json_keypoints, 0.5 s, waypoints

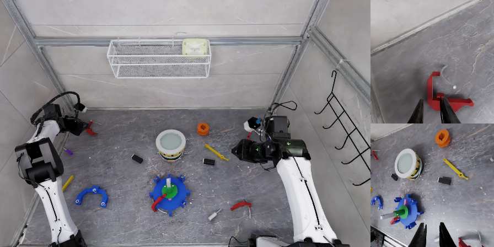R 293 -248 243, 48 43 -76, 7 -89 -46, 18. L 590 454 56, 65 -28 -70, -48 -87 -9, 19. Camera -120 -51 885, 65 -1 -76, -2 -100 0
{"right": {"points": [235.5, -299.4, 334.8, 291.9, -230.8, 252.0, 294.7, -264.2, 234.8]}, "left": {"points": [512.3, 487.7, 140.9, 580.8, 436.3, 54.5, 599.7, 470.8, 58.1]}}

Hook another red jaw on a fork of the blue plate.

{"right": {"points": [236.1, -300.9, 339.4, 297.3, -233.4, 259.2, 300.8, -267.0, 242.4]}, "left": {"points": [512.1, 487.5, 140.8, 580.8, 436.3, 54.4, 599.7, 470.7, 58.0]}}
